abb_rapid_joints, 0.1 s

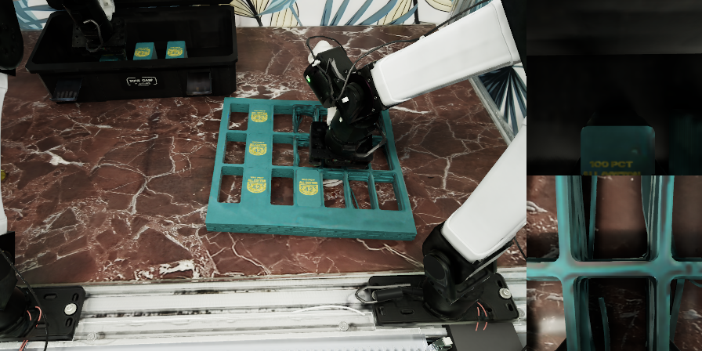R joints 28 88 39 -22 8 32, 266 -185 16, 32 3 -95, -7 -100 -5, 50. L joints -6 137 116 -44 -3 -7, 559 262 48, 40 2 -91, 4 -100 0, 38. Camera -201 -38 563, 62 -3 -78, -4 -100 1
T_ROB_R: MoveAbsJ [28.4,87.9,38.7,-22.1,8.0,31.6], vmax, fine, tool0;
T_ROB_R: g_MoveTo 49.9;
T_ROB_L: MoveAbsJ [-5.9,137.0,115.6,-43.9,-3.2,-7.0], vmax, fine, tool0;
T_ROB_L: g_MoveTo 37.6;

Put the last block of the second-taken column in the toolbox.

T_ROB_R: MoveAbsJ [29.5,88.1,37.8,-21.9,11.6,28.2], vmax, fine, tool0;
T_ROB_R: g_MoveTo 7.2;
T_ROB_L: g_MoveTo 25.3;
